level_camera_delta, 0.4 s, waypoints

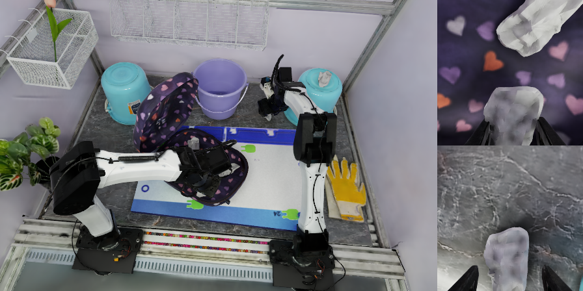R 226 829 703, -17 90 41, 93 1 36, 62. L -16 792 336, 19 96 21, 89 -8 -44, 43. Camera 865, 2 85 53, 100 -2 0

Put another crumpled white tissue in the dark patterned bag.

R496518503500501500501 L498520503500500501496
